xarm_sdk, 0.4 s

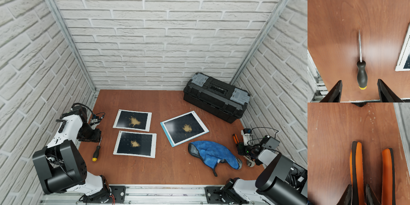R 248 -470 25, 58 -10 -81, -7 -100 7, 23. L 247 406 87, 0 -1 -100, -7 -100 1, 56. Camera -53 65 800, 64 0 -77, 1 -100 1
right.set_servo_cartesian([247.7, -470.2, 25.3, 175.0, -36.0, -1.1])
right.set_gripper_position(209)
left.set_servo_cartesian([246.6, 405.9, 87.4, 179.7, 0.2, -4.0])
left.set_gripper_position(506)

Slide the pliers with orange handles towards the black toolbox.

right.set_servo_cartesian([224.9, -480.3, 36.2, 171.1, -39.9, 1.5])
right.set_gripper_position(0)
left.set_servo_cartesian([246.6, 405.8, 87.4, 179.7, 0.2, -4.0])
left.set_gripper_position(498)
